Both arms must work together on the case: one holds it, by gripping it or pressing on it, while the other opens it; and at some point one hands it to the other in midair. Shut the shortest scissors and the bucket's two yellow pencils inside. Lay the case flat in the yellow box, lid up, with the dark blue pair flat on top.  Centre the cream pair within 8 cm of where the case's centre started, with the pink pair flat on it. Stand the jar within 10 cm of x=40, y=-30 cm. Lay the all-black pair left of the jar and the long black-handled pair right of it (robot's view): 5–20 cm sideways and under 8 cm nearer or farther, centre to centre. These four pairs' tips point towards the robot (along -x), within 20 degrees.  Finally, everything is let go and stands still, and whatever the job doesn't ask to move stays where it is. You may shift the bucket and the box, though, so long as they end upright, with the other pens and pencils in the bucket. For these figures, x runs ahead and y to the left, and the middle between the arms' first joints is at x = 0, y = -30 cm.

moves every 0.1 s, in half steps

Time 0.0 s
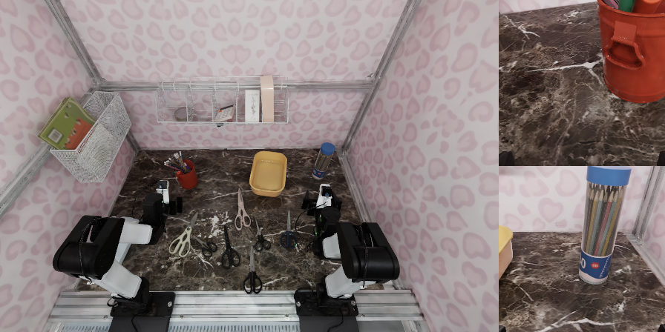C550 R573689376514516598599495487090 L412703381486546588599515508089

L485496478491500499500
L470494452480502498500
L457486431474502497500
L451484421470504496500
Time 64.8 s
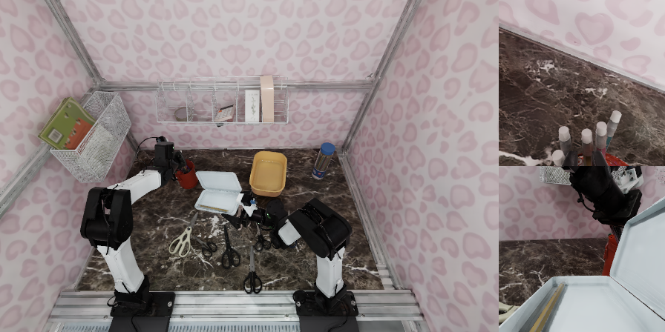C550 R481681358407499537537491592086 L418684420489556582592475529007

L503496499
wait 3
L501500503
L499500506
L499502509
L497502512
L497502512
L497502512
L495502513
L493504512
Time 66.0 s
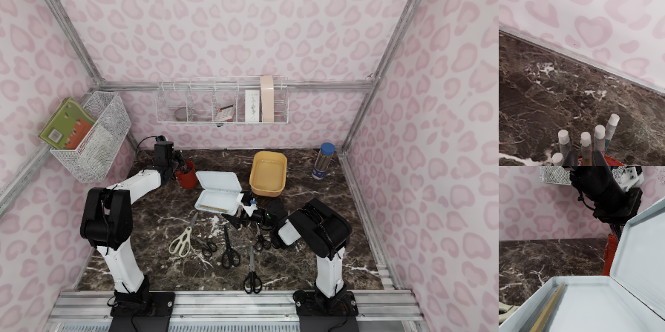C550 R481681358407499537537491592086 L418683420489555583592475529007

L495508513
L495516513
L498518515
L497518517
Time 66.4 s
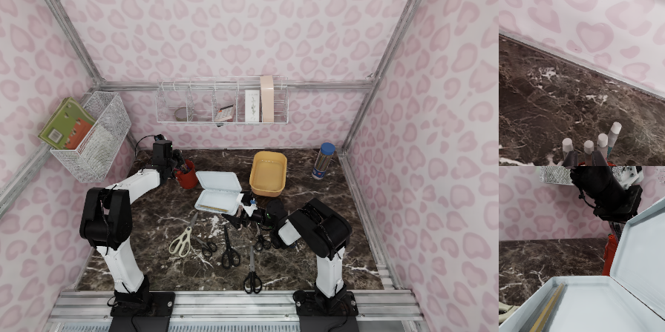C550 R481681358407499537537491592086 L417681421488554583592475529007

L500522516
L502526513
L503530511
L504530509
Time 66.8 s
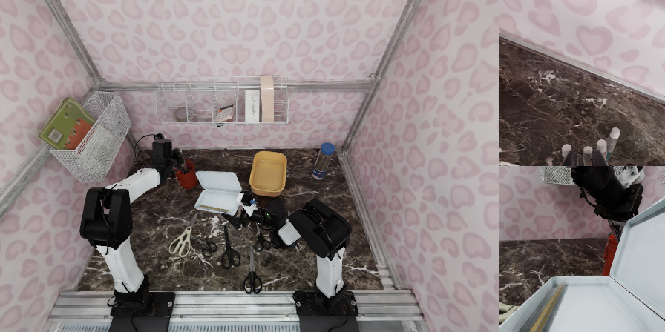C550 R481681358407499537537491592086 L417681421488554583592475529007

L504528509495502497495
L502524508497500498495
L501518503
L499508502
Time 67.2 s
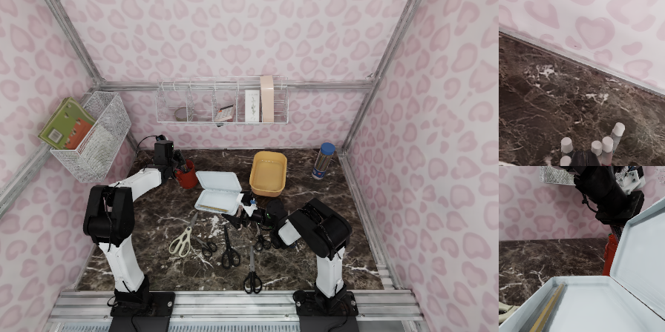C550 R481681358407499537537491592086 L417685422489556582592475529000

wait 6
L499496497
L500496493
L501494491
L501492487
L501492487
L501494487
L503492488499500502508
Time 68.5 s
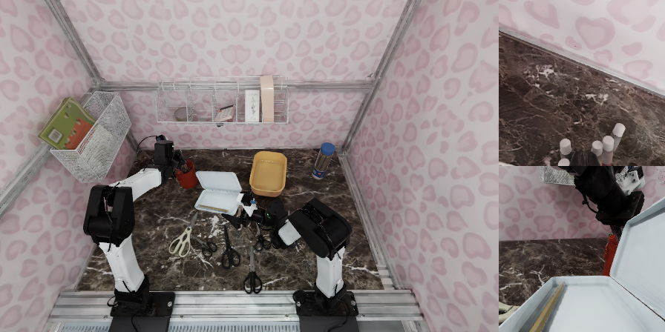C550 R481681358407499537537491592086 L417685423489556582592475529000

L506492490499500502508
L509492489499500502511
L510490490500500500507
L508490491
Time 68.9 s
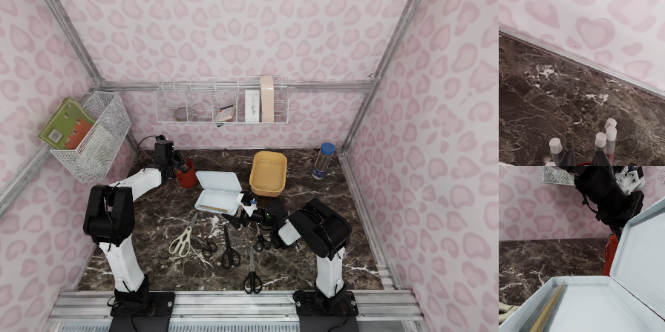C550 R481681358407499537537491592086 L417685423489556582592475529011

L506490490
L505490491
L506490490
L506490490
L506490490
L505490491
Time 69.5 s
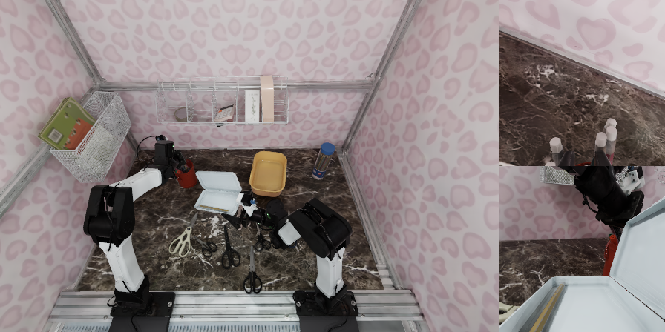C550 R481681358407499537537491592086 L417685422488555582592474530011

L505492491
L505490491
L502492492
L500494496
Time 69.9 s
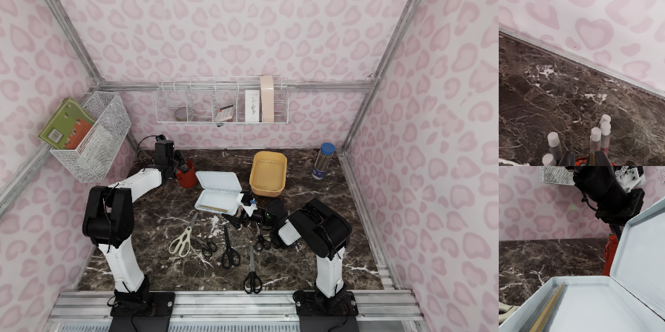C550 R481681358407499537537491592086 L418683422488555582592475530011

hold
L500506500
L500506500
L500506500
L500506500
L500506500
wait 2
L503502502498506499500
L505502503499510497500
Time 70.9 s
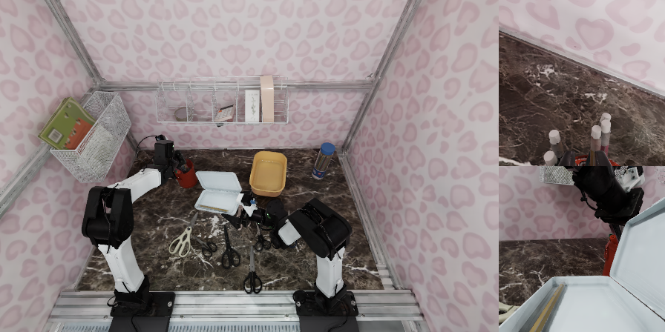C550 R481681358407499537537491592086 L418683421489555582592474530011

L509502505499514497500
L511500504499516497500
L507500504500514500500
L500498504500510500500
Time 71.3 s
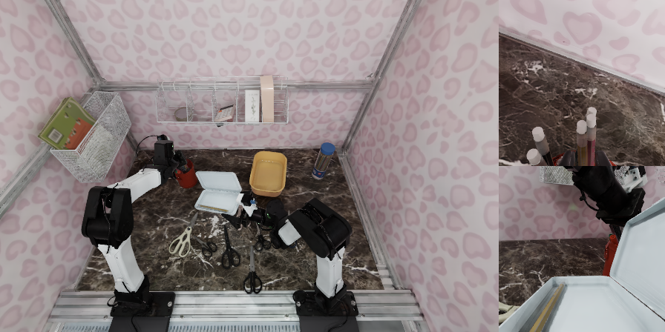C550 R481681358407499537537491592086 L420683421494556583593472525011

L498498503
L498498503
L496500507
L495500509
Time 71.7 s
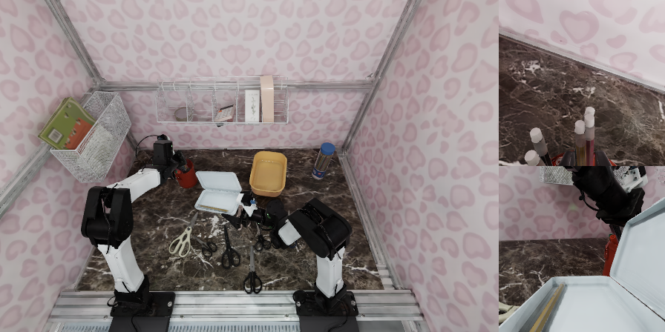C550 R481681358407499537537491592086 L420683421497556583593472523011

L495502513
L497504517
L498506520
L499508522
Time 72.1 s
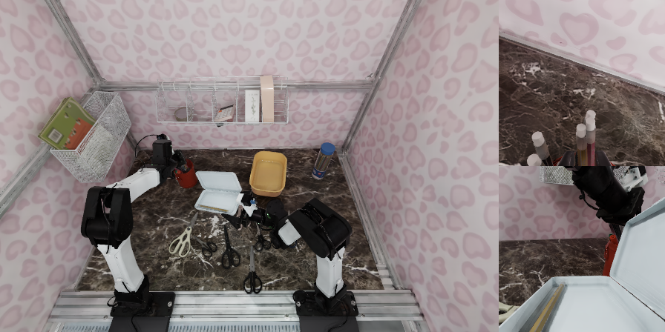C550 R481681358407499537537491592086 L420683422497556583594472522011

L498510520
L497514517
L498512515
L498510515
L498510515
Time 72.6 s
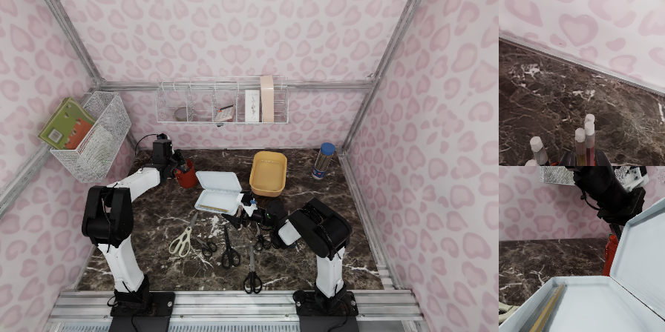C550 R481681358407499537537491592086 L420683422497556583594472522011

L498510515
L498510511
L499508506
hold
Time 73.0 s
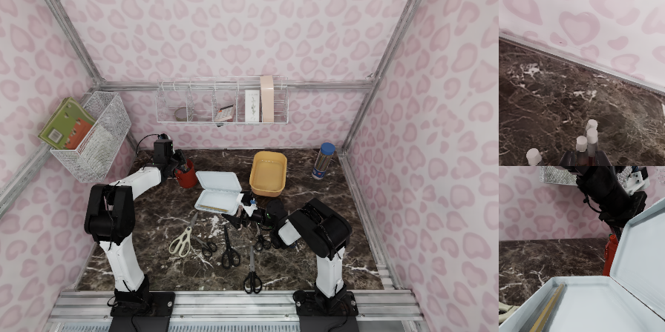C550 R481681358407499537537491592086 L420685424497556583594473522011

L499496502
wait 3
L497500501
L495500501
L491500499
L489502498
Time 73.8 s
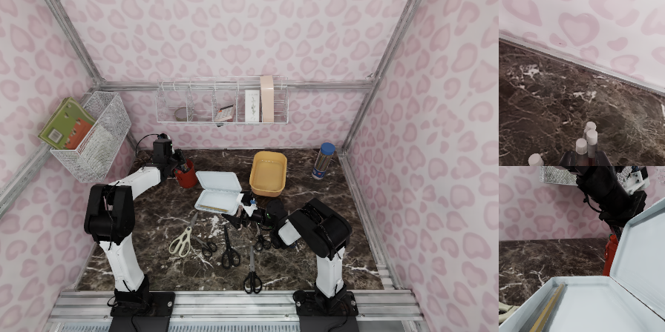C550 R481681358407499537537491592086 L419685424497556583594472522011

L489502496
L490504494
L491506492
L492506491
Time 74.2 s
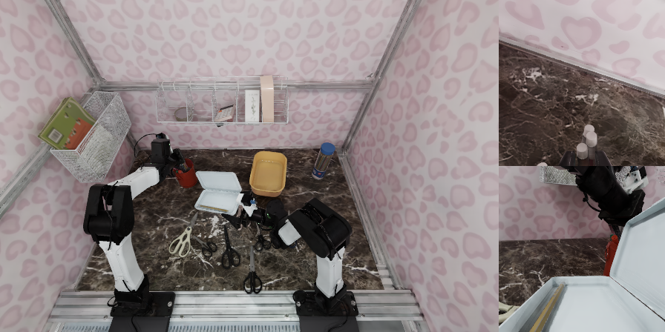C550 R481681358407499537537491592086 L418684425497555583594472521011

L494508490
L497508489
L497508489
L497508489
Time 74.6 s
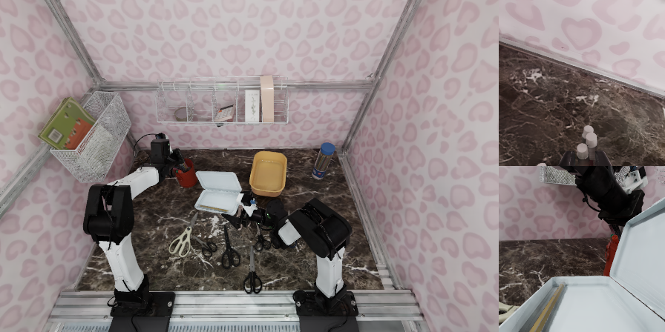C550 R481681358407499537537491592086 L418684425498555583594472521011

L497508489
L497504489
L498502492
L497496494
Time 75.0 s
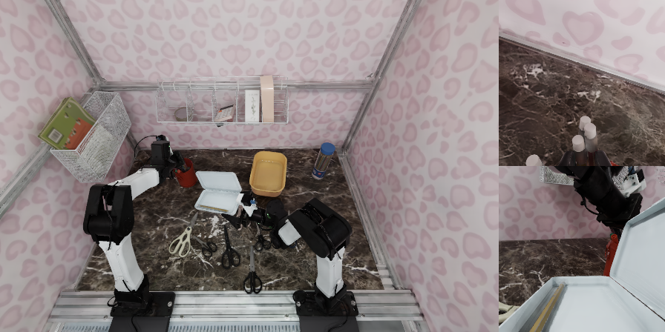C550 R481681358407499537537491592086 L418686424498556583594472521011

L498492496
L498492496
L498492496
L499492497
